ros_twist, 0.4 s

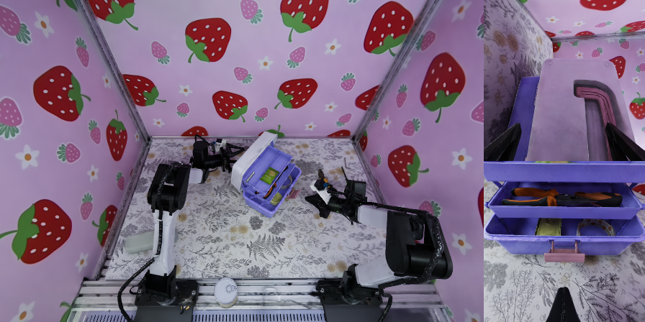R 318 -215 88, 50 71 -49, 82 -57 0, 0. L 508 58 133, 29 -95 -8, -4 -10 99, 91. Camera -124 53 877, 63 0 -78, -1 -100 0

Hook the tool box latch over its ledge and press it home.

right_twist: {linear: {x: 0.000, y: 0.000, z: 0.000}, angular: {x: 0.00, y: 0.00, z: 0.00}}
right_gripper: {position: 0.000}
left_twist: {linear: {x: 0.000, y: 0.000, z: 0.000}, angular: {x: 0.00, y: -0.01, z: 0.00}}
left_gripper: {position: 0.092}
